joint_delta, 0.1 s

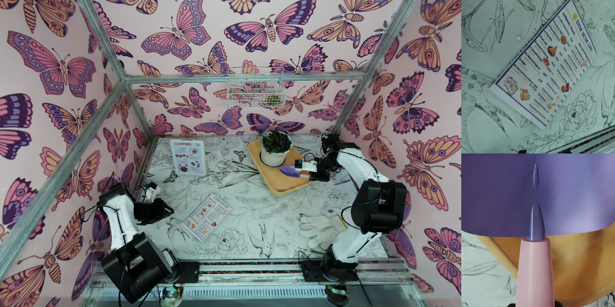R joints -5 101 82 -62 -9 -81, 362 -305 119, 16 15 -98, 96 -23 12, 21. L joints 38 71 54 -81 35 26, 184 319 149, 26 -54 -80, 14 -80 59, 25. Camera -118 68 880, 64 1 -77, -1 -100 -1

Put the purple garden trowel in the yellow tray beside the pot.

R525583580475478420479 L500500500500500500501
